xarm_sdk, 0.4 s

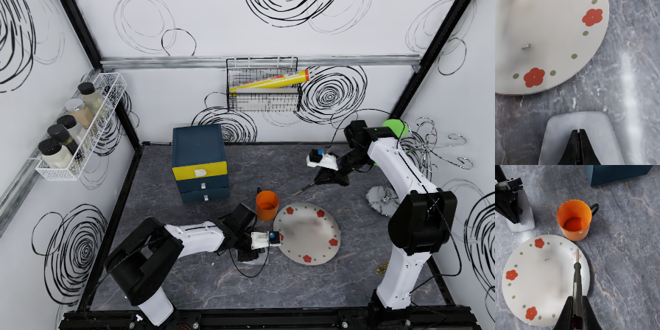R 381 -173 208, 4 59 -80, 100 -8 -1, 9. L 213 18 43, 5 -60 -80, -100 1 -7, 5. Camera -119 74 886, 64 -1 -77, -1 -100 1
right.set_servo_cartesian([381.3, -172.6, 207.9, -179.2, -36.5, 85.2])
right.set_gripper_position(83)
left.set_servo_cartesian([213.5, 17.6, 43.2, -175.3, -36.4, -93.2])
left.set_gripper_position(45)

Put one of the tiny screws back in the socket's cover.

right.set_servo_cartesian([381.3, -172.5, 208.0, -179.2, -36.6, 85.2])
right.set_gripper_position(0)
left.set_servo_cartesian([214.5, 19.0, 38.5, -174.8, -36.7, -93.6])
left.set_gripper_position(15)
